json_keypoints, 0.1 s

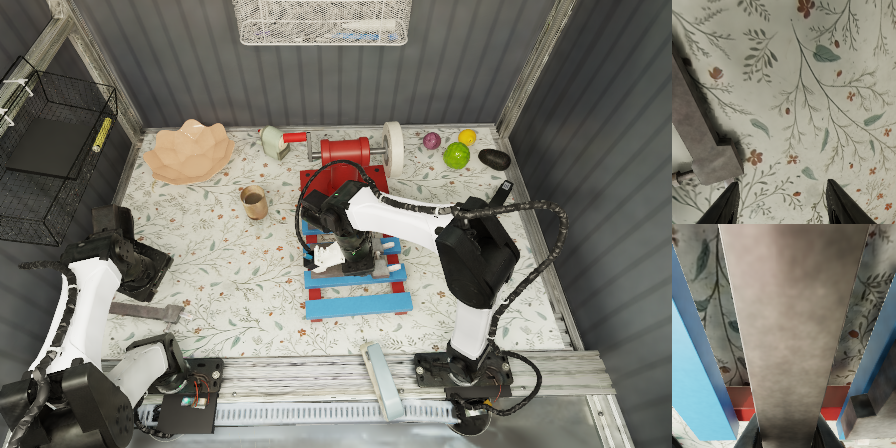R 209 -101 86, 2 -21 -98, 100 5 1, 24. L 186 345 104, 29 3 -96, 88 -41 25, 54. Camera -177 -38 863, 54 -1 -84, -2 -100 -1
{"right": {"points": [206.8, -75.9, 203.3, 186.7, -102.1, 85.8, 230.9, -99.7, 86.1]}, "left": {"points": [151.1, 340.6, 219.3, 218.0, 329.6, 113.7, 153.4, 359.7, 95.3]}}

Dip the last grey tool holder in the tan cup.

{"right": {"points": [207.2, -75.3, 202.3, 199.1, -101.1, 85.0, 219.0, -100.0, 85.1]}, "left": {"points": [140.3, 352.6, 199.2, 187.3, 351.3, 82.9, 116.8, 371.9, 77.4]}}
